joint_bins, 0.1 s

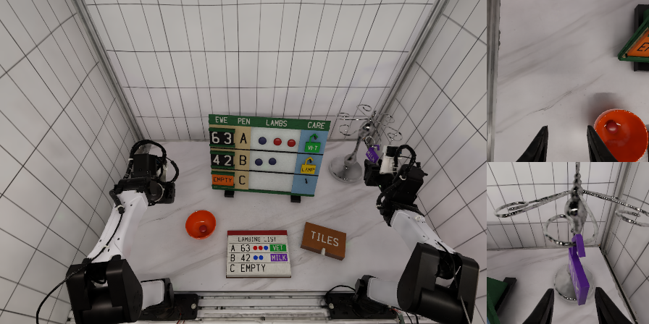R joints -20 73 39 20 -17 -5, 400 -398 236, 97 -4 -24, -4 -100 0, 43. L joints 6 73 60 -47 3 5, 316 327 175, 50 -1 -87, -1 -100 0, 39. Camera -142 57 885, 65 0 -76, 0 -100 -1

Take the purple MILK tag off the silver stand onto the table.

128 130 129 130 128 128 114 128 128 128 128 128 128 103
